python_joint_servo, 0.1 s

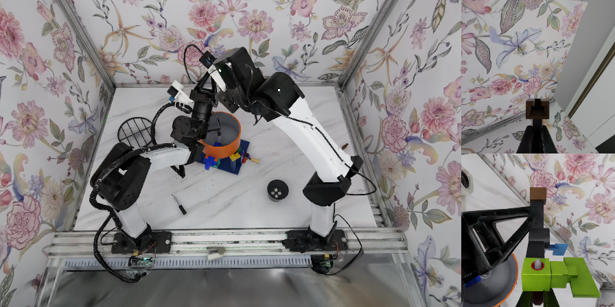R joints 51 109 141 -71 28 -14, 344 -2 409, 79 23 -57, 54 -69 47, 10. L joints -38 101 57 80 -18 -77, 411 56 388, 80 -23 56, -54 14 83, 7. Camera -159 4 903, 50 -1 -87, -1 -100 0
right.servo_j([0.891, 1.897, 2.458, -1.248, 0.488, -0.241])
right.gripper.move(0.010)
left.servo_j([-0.655, 1.764, 0.991, 1.398, -0.314, -1.343])
left.gripper.move(0.007)

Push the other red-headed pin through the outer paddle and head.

right.servo_j([0.891, 1.898, 2.461, -1.237, 0.487, -0.237])
right.gripper.move(0.000)
left.servo_j([-0.654, 1.764, 0.989, 1.397, -0.300, -1.349])
left.gripper.move(0.000)
